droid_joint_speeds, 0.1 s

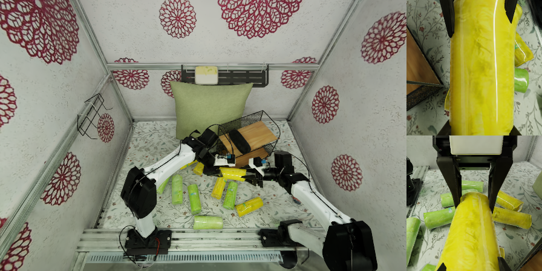R joints 8 66 35 -16 -66 -41, 231 -121 192, 18 94 -29, 98 -19 -2, 39. L joints -40 103 89 -56 33 54, 249 -26 180, -12 -59 -80, -98 19 1, 44. Camera -115 61 898, 63 -1 -78, -1 -100 0

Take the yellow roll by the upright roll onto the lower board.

[0.00, 0.00, 0.00, 0.00, 0.00, 0.00, 1.00, 0.00, 0.01, 0.02, -0.02, 0.00, 0.00, 0.08]
